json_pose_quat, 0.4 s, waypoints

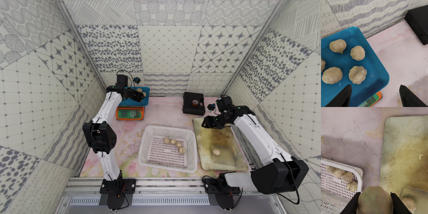R 300 -238 188, 25 25 -94, 5 -97 -25, 45. L 525 213 237, 58 -41 -70, -54 -84 4, 74. Camera -46 60 799, 63 0 -77, 0 -100 0
{"right": {"position": [0.300, -0.238, 0.188], "rotation": [0.127, -0.984, -0.009, -0.127], "gripper": 0.045}, "left": {"position": [0.525, 0.213, 0.237], "rotation": [0.128, 0.887, -0.252, 0.365], "gripper": 0.074}}

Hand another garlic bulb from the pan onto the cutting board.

{"right": {"position": [0.236, -0.294, 0.129], "rotation": [0.038, -0.994, -0.002, -0.105], "gripper": 0.039}, "left": {"position": [0.544, 0.252, 0.221], "rotation": [0.081, 0.918, -0.215, 0.324], "gripper": 0.071}}
